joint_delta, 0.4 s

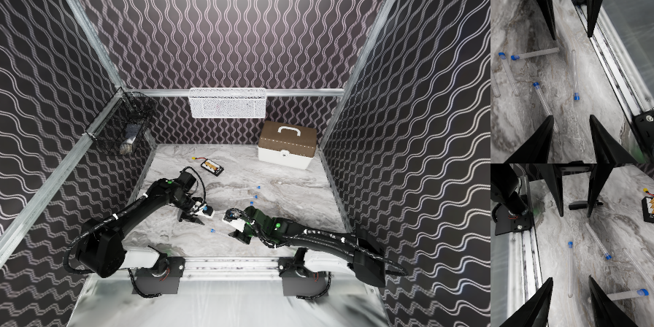R joints 64 63 35 -14 -5 -6, 126 -8 128, 23 71 -67, 95 -30 1, 50. L joints -25 78 56 -63 34 85, 174 121 128, -17 -53 -83, -94 35 -4, 50. Camera -135 -57 891, 63 0 -78, 0 -100 0

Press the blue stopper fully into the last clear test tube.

R500505509458500500500 L497504496481497496500
